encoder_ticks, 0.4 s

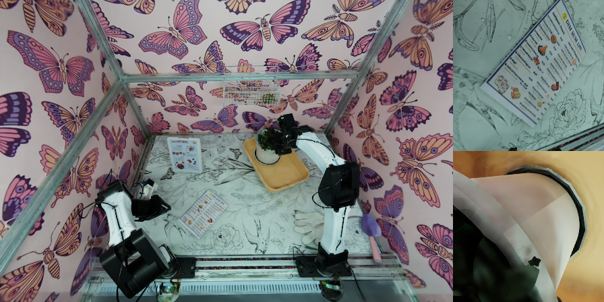R joints 14 119 109 -51 1 92, 502 -181 149, 46 11 -88, -86 -18 -47, 32. L joints 38 71 54 -81 35 26, 184 319 149, 26 -54 -80, 14 -80 59, 25. Camera -118 68 880, 64 1 -77, -1 -100 -1
2207,3406,3284,1468,2057,3089,32,2478,2856,2663,1123,2450,2348,25

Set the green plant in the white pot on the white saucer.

2205,3408,3275,1442,2057,3081,32,2478,2856,2663,1123,2450,2348,26
